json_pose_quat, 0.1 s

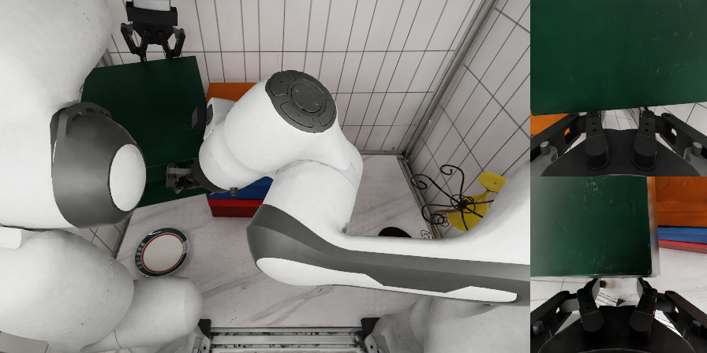R 189 190 474, 31 52 -80, 27 -85 -45, 55. L 520 325 546, 2 23 -97, -28 94 21, 42. Camera -125 57 881, 64 0 -77, 0 -100 -1
{"right": {"position": [0.189, 0.190, 0.474], "rotation": [0.255, -0.944, -0.091, -0.188], "gripper": 0.055}, "left": {"position": [0.520, 0.325, 0.546], "rotation": [0.024, -0.141, 0.983, 0.112], "gripper": 0.042}}

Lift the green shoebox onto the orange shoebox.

{"right": {"position": [0.235, 0.175, 0.498], "rotation": [0.273, -0.937, -0.051, -0.213]}, "left": {"position": [0.520, 0.266, 0.539], "rotation": [-0.024, -0.114, 0.989, 0.096]}}
